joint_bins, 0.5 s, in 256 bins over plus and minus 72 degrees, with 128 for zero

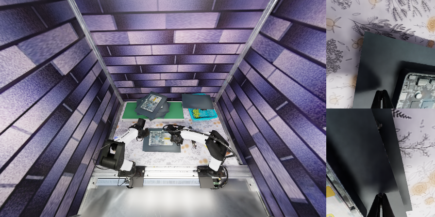R joints 52 104 69 -52 5 69, 219 -55 48, 10 -1 -100, -32 -95 -2, 5. L joints -13 86 45 -32 8 -29, 287 217 50, 27 -20 -94, 23 -94 26, 5. Camera -99 47 920, 63 1 -78, 0 -100 -2

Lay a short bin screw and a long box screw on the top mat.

128 128 128 128 128 128 0 128 129 129 127 128 128 0
